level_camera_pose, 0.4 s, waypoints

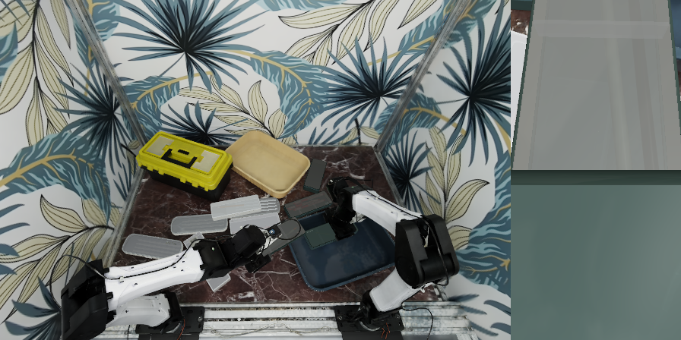R 298 842 388, 2 100 1, 33 0 -94, 66. L 27 755 293, 49 74 46, 53 17 -83, 67. Camera 883, 1 78 63, 100 -1 0
R574711347502600501533500406066 L507689323549574546553517417067

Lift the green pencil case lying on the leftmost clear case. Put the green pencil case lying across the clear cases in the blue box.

R575715345500600499531499405040 L515685325557570543546516412041
